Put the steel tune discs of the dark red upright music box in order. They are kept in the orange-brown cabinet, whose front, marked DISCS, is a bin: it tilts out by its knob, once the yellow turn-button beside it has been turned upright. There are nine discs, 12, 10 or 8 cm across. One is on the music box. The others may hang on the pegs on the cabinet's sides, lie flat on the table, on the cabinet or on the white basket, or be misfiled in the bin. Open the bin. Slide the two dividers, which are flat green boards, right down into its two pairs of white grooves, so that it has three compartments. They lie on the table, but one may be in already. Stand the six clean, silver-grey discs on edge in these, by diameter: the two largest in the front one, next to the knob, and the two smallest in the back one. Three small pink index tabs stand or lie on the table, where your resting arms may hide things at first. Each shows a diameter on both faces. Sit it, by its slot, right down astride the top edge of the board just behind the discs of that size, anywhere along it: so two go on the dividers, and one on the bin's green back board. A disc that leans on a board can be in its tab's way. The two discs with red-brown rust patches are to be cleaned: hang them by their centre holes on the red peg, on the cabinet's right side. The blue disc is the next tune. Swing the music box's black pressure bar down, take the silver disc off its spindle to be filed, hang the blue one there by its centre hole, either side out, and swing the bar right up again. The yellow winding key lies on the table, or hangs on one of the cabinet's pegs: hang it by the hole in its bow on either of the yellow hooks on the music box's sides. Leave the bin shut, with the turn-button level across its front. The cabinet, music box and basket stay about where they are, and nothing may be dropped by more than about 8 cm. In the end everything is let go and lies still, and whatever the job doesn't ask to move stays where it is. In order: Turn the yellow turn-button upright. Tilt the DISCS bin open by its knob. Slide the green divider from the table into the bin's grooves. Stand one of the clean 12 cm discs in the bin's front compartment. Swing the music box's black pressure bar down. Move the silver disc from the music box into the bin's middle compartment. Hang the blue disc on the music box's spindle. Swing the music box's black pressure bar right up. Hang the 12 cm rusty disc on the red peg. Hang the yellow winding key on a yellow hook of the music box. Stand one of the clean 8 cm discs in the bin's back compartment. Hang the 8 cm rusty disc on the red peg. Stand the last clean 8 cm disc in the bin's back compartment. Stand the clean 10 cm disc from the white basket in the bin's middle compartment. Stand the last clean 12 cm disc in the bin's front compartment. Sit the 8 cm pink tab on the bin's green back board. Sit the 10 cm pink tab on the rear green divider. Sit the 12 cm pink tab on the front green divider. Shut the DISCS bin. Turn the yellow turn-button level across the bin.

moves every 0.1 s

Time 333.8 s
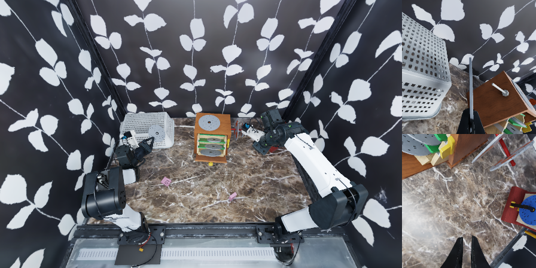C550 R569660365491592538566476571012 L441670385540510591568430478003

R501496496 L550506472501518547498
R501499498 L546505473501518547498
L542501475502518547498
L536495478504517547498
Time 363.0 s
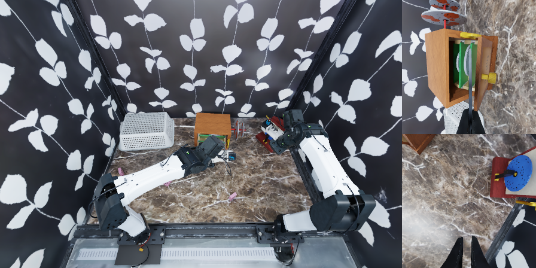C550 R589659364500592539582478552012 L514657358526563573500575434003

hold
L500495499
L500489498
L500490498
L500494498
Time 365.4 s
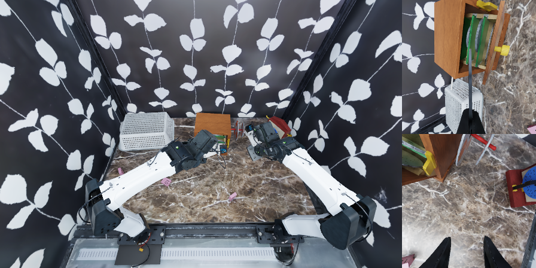C550 R563664361498584554592481534041 L499647358511564576512575435003

R443505500519526515500 L425471509501471499497
R443506500519526515500 L421482509501470500497
R443509500518526515500 L421491508500469501497
R443514499517525513500 L428501506499472501497
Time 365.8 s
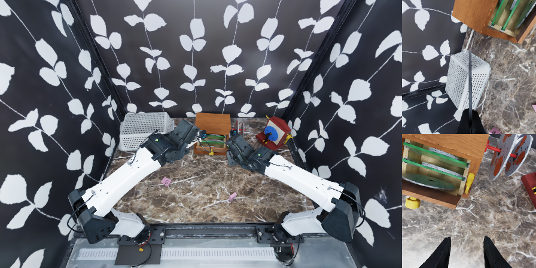C550 R541667358497575566598489517041 L476640361489562577533576443003

R444514497517524513500 L434508505499474502497
R448510498517521512500 L449511503499480502497
R451501500517519512500 L460513501498485503497
R462495502515515510500 L477510501498491502497
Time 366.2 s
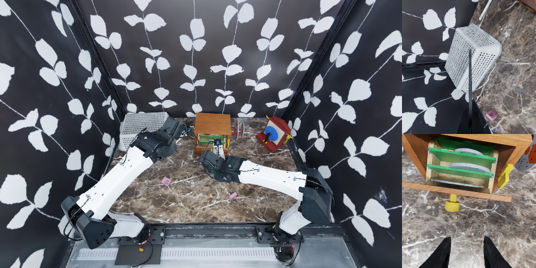C550 R522674355501568573600496503041 L460641363474562574544576451003

R472494502512512508500 L487507500498495502497
R488495502509509505500 L494505500498497502497
R497495502507507502500 L495505499498498502497
R502495502505505501500 L495505499498498502497
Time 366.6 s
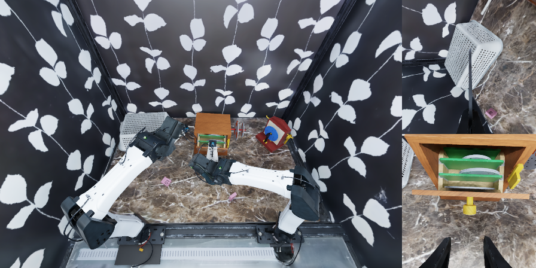C550 R516673356502564577600502496041 L459642363473563573545575452003

R502495501505504500500 L496504500499498502497
R502497501504503499500 L496504500
R502497501504502499500 L497504500
R501499500503502499500 L498504500
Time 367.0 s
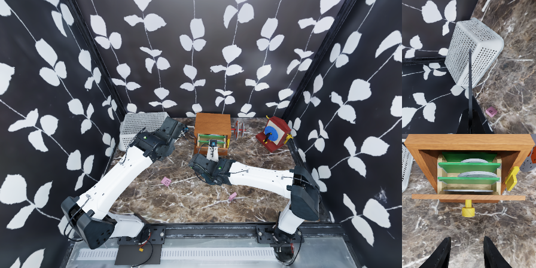C550 R516672356503562578600502494041 L458642363471563572545576452003

L499503500
hold
hold
hold
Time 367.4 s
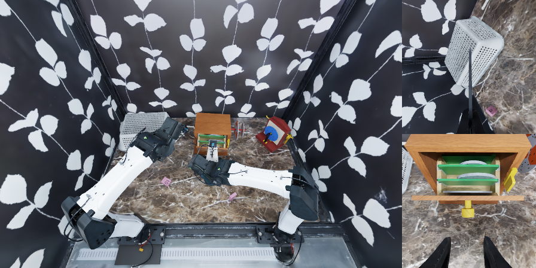C550 R516672356505561579600502493041 L458643362470563572545576452003

hold
R498503506500499500500
R496504512502498501500
R498511520
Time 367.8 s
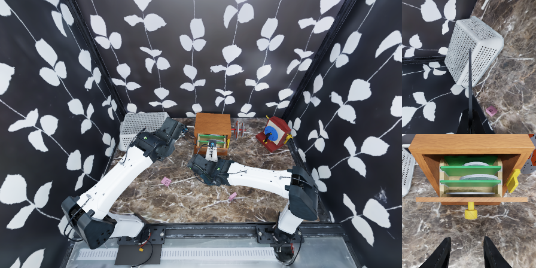C550 R515672357503559580600504494041 L458643362470563572545576452003

R501518525
R505524527500499498500
R504525525499498498500
R501521520499497498500
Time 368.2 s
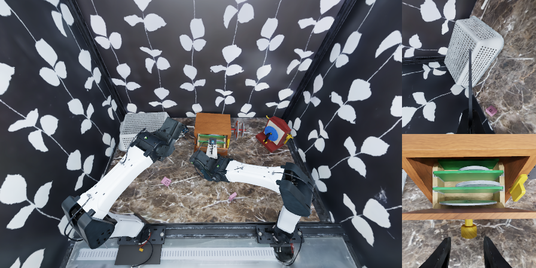C550 R517677365505557582600502492041 L458643363470563572544576452003

R500518518498497499500
R501515515498497499500
R502514512498498499500
R501511507498498499500
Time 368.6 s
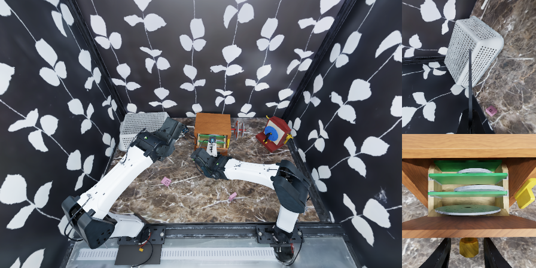C550 R517680370506557582600502492041 L458643363470563572544576452003

R501510503497497500500
R501509501497497499500
R501508501497498499500
R502508501497498499500
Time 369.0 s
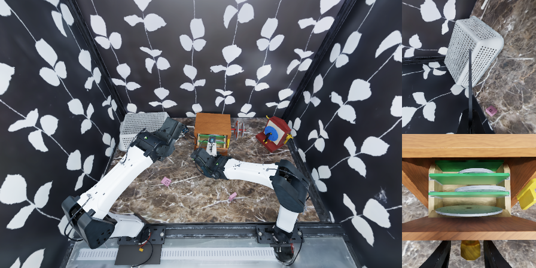C550 R516681370505557582600502492041 L458643363470563572544576452003

R502508501497498499500
R502507500497498499500
R501506500
R500503499
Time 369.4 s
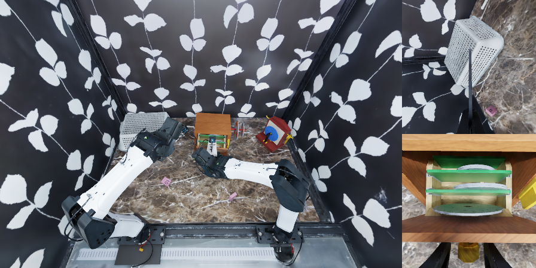C550 R517682370504559581600501494041 L458643363470563572544576452003

hold
hold
hold
hold
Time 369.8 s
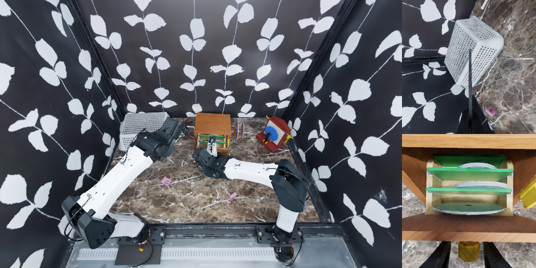C550 R517683370504559580600501494041 L458643363470563572544576452003

R500500500501501500473
R500500500501501500473
R500500500501500500484
R498500500500500501492
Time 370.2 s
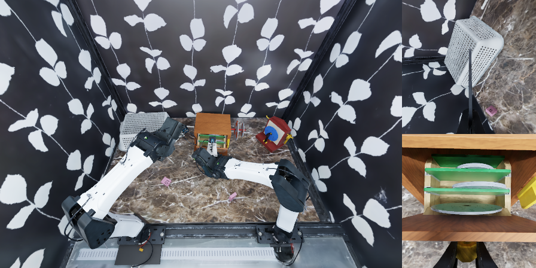C550 R518682370505559581600500494022 L458643363470563572544576452003

R498500500500500501492
R498500500500500501492
R497495503503501503490
R496490507506501504490
R494488504514502505490
R492487501522503506490
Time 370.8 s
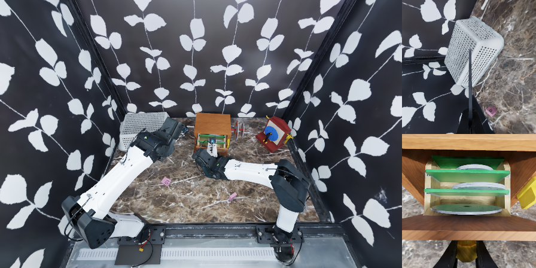C550 R518683370505555583600500493022 L458643363470563572544576452003

R492496492529502505490
R493505485532502505490
R495511483530502504490
R496514484527502503490
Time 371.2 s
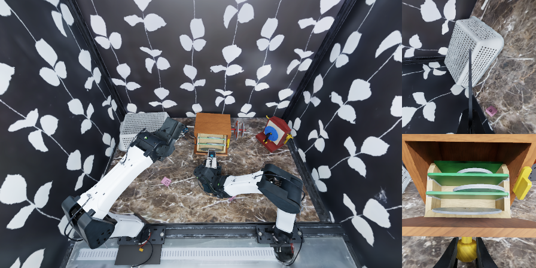C550 R517687365506530595600501494022 L458643363470563572544576452003

R498513488522502503490
R499514490519502503490
R500519492514501501490
R500525492510500499490
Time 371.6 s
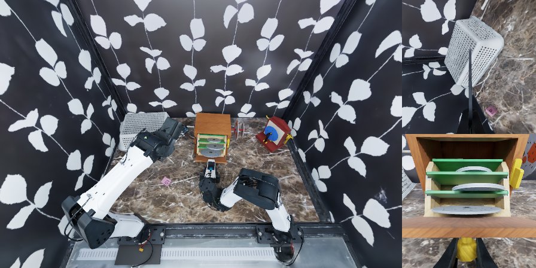C550 R517693361507511599600501493022 L458643363470563572544576452003

R499519495505499499490
R499513498
R500513499
R500513499
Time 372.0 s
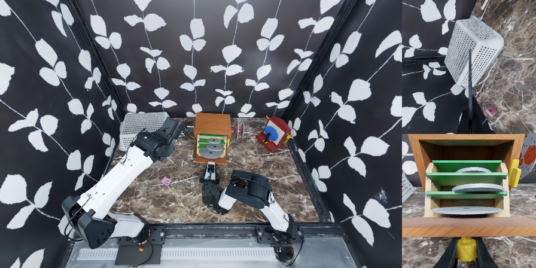C550 R517694361507506600600502493022 L458643363470563572544576452003

R500514499
R500514499
R500513499
R500513499
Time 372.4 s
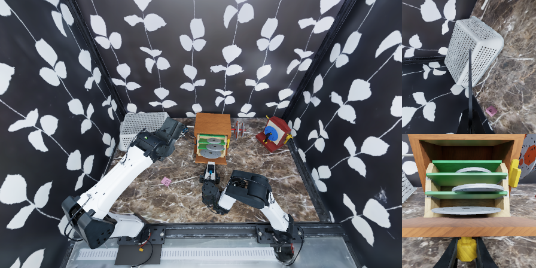C550 R517694361507506600600502493022 L458643363470563572544576452003

R500513499
R500514499
R500513499
R500513499
R500513499
R500513499498499499521
R500513499498499499521 L501500501
R501513499498499498515
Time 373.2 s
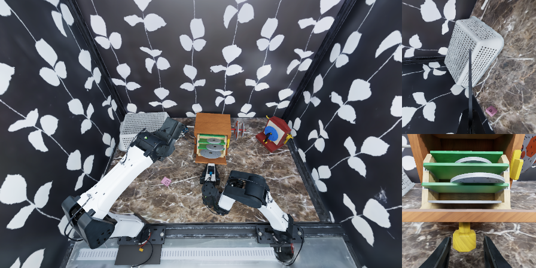C550 R517698360507508599600500493042 L458643363470563572544576452003

R501502500499500499500
R500495495499501501500
R500493489498502500500
R499488479
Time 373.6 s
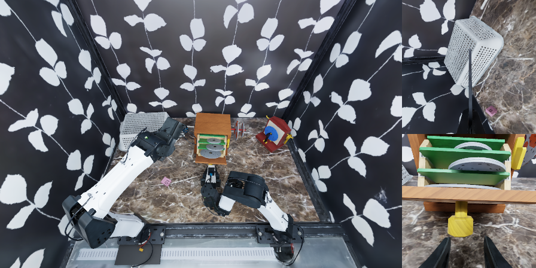C550 R518702358507512599600497494042 L458643363470563572544576452003

R497480472499501502500
R499467471500500504500
R503461474500500505500 L499498501
R519458484501502503500 L512502498500504501497
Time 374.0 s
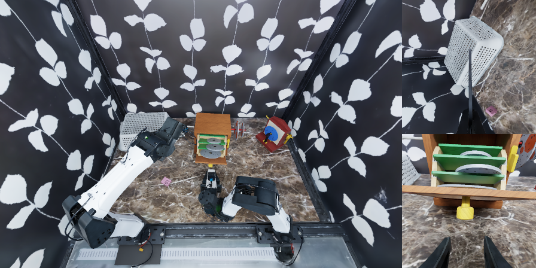C550 R517696350503514599600498497042 L458643363470563572544576452003

R532459492501502502500 L524506496500507502497
R542461499 L544514491499513503497
R542461502501501500500 L559522487498518505497
R541461508 L564527484498520506497
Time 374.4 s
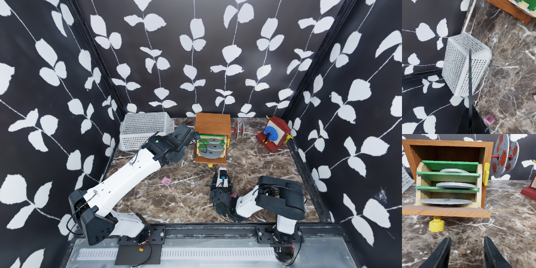C550 R530687348504515599600499496042 L472647360480564575534576444003

R540463510501498499500 L565526484498519506497
R539467513501496499500 L564524485499519506497
R538469515501494498500 L564523486500519506497
R543471521502494499500 L563522485500520506497
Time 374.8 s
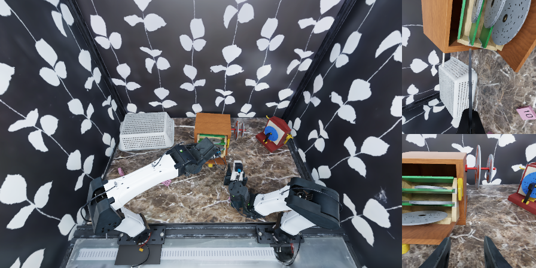C550 R546680353504515599600501496042 L494656354494565575516575436003

R548472526502494499500 L562523484500520506497
R548476528503496499500 L554520486499517506497
R543479527503497498500 L547517488499515505497
R530484521503496497500 L534509492500511503497
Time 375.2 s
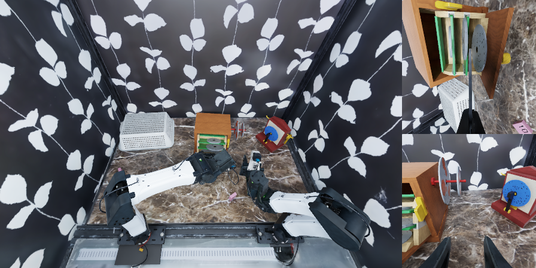C550 R566675362509515598600503490042 L510665350502567574498574433003

R523486516503497497500 L527501494500509500497
R509485508504496498500 L517496496501506499497
R500484504504496499500 L512495497500504499497
R496483501505496499500 L508496497
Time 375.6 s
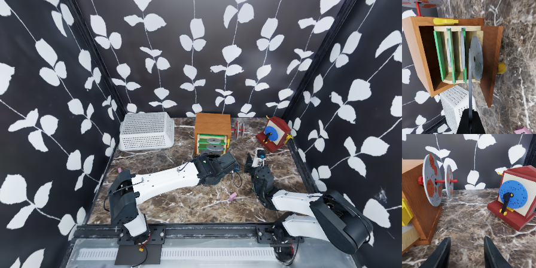C550 R570676365507517598600501492042 L514665349505566575495575434003

R498483500505498499500 L507496498
R500482500505499499500 L506497497
R501482500506499499500 L505497497
R501484501505500499500 L504498497
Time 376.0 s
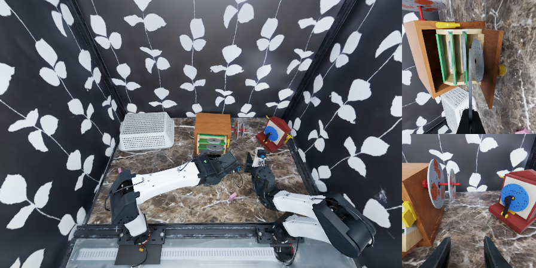C550 R570674365506515599600501494042 L516664349507566575495575434003

R501490501503500499500 L502499498
R500494501
R500494501 L499502499
R500495501 L498502499
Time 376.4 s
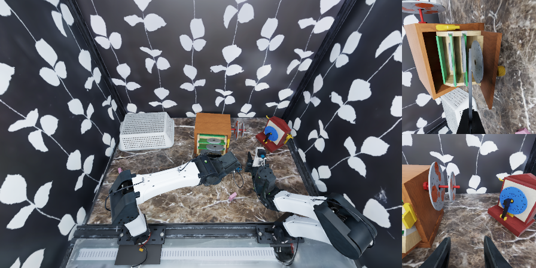C550 R570673365506514599600499494042 L516664349507567574495575434003

R500496501
R500496501
R499497501
R500497501
R499498501
R499498501
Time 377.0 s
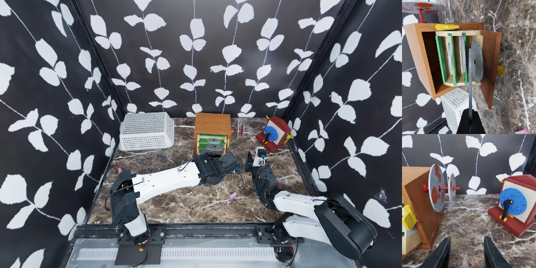C550 R570672365506513599600500494042 L516664349507567574494574434003

hold
hold
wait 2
L500503500
L501505500501500499497
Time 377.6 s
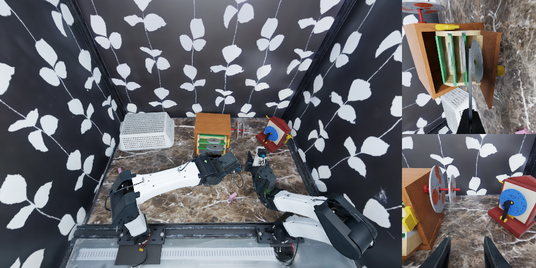C550 R570672365506513599600500494042 L516665349507567574494574433003

L501508502
L501509504
L502508508
L503508512
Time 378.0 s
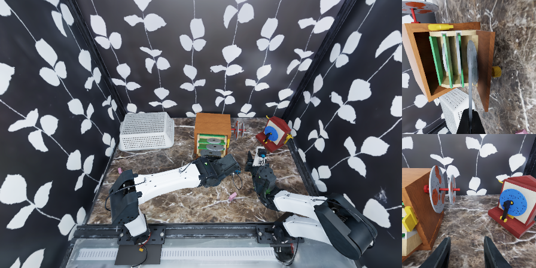C550 R570672365506513599600500494042 L516668348507567574493574434003

L503509514
L502510517
L502512518
L503513517
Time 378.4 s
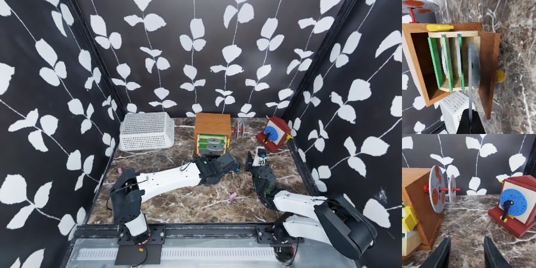C550 R570672365506513599600500494042 L516670352507566574494575434003

L503513517
L503513517
L503513517
L504513517
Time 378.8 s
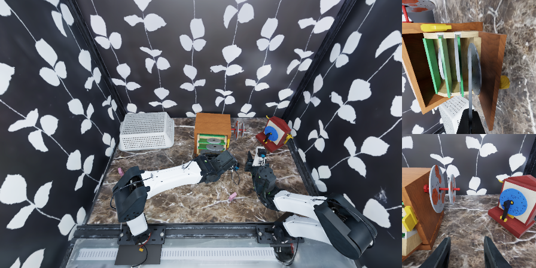C550 R570672365506513599600500494042 L517674356507566574493575434003

L504514519
L503515522
L502516525
L502517526
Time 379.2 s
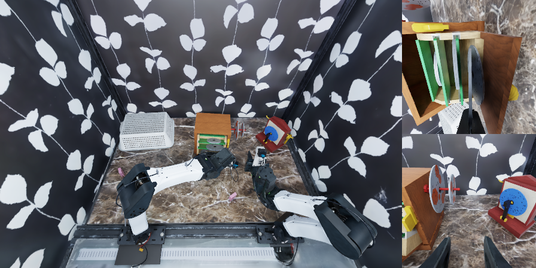C550 R570672365506513599600500494042 L517678361507567574494575434003

L503515524
L503514521
L502512518501500499497
L501511515
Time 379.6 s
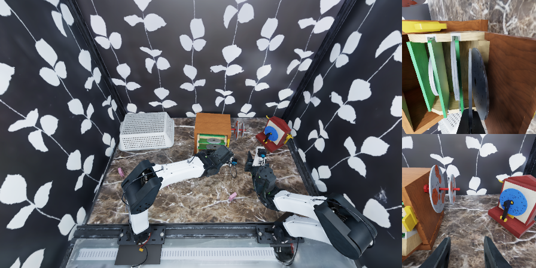C550 R570672365506513599600500494042 L517682366507567574494575434003

L501508512
L500505509
L500504507
L500503506
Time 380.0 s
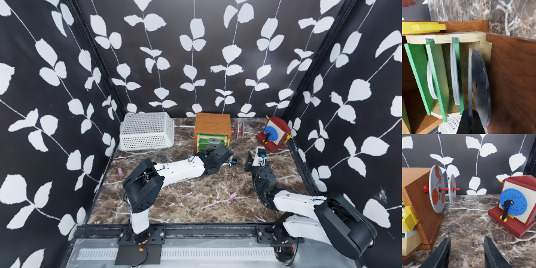C550 R570672365506513599600500494042 L518683368507566575493575434003

L499503505
L499504505
L499504504
L500503503
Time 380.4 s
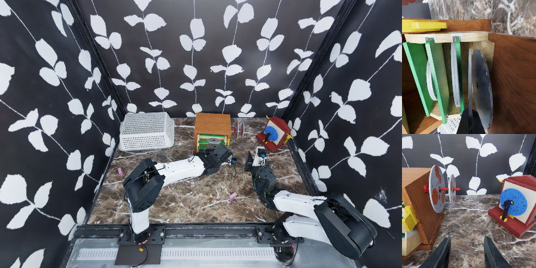C550 R570672365506513599600500494042 L517684369507566575494575434003

hold
hold
hold
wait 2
L499500500499499501514
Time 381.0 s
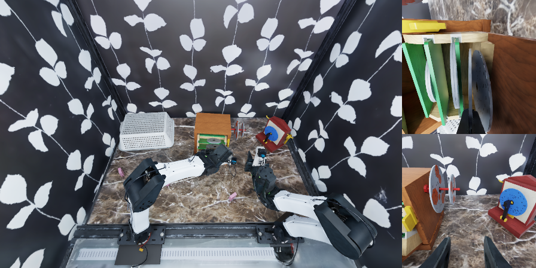C550 R570672365506513599600500494042 L517684369507566575494575434004

L498500499499499501509
L497497495499499501506
L497494490
L495487482499498501500
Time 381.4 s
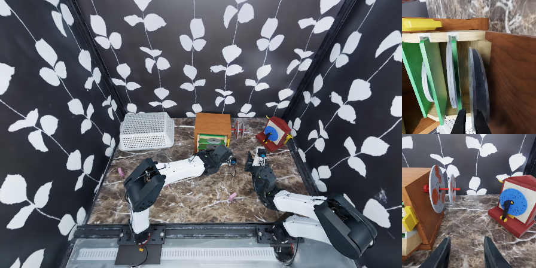C550 R570672365506513599600500494042 L517685368506567574494574433012

L494480477
L493470468499496499500
L492461464500495495500
L470464471497484491500
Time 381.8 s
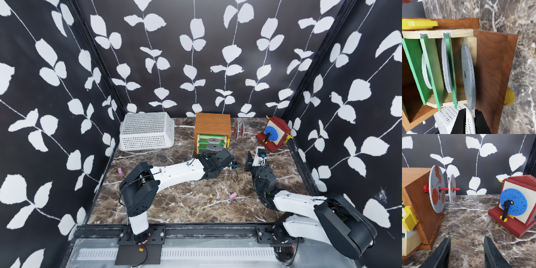C550 R570672365506513599600500494042 L516680360505569572495572431012

L448471480495474487500
L429480488492466485500
L417489492490461485500
L413499491488461485500
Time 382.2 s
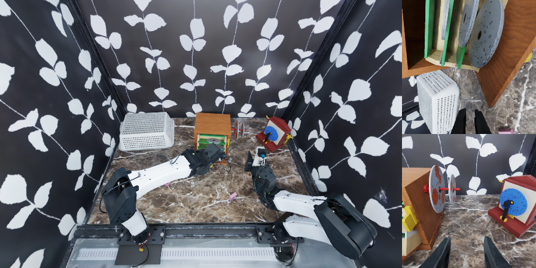C550 R570672365506513599600500494042 L497673358494573568528567431012

L416504488487462484500
L419507487486462483500
L423507487487463483500
L425509487487464483500
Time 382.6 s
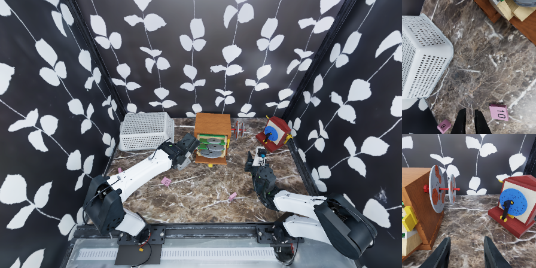C550 R570672365506513599600500494042 L470675359481582555565552444012

L426511485487465483500
L428513485487465482500
L430514485487465482500
L432517486488466482500
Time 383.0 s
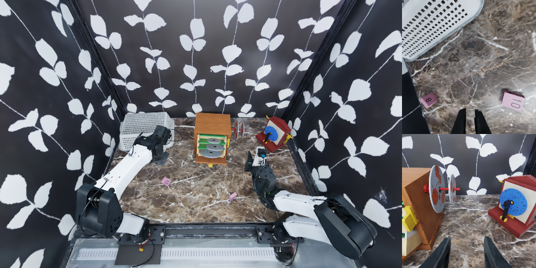C550 R570672365506513599600500494042 L444678359477590537590534473012

L434519486488467482500
L436522486487467482500
L439525488486467482500
L441522491488468482500
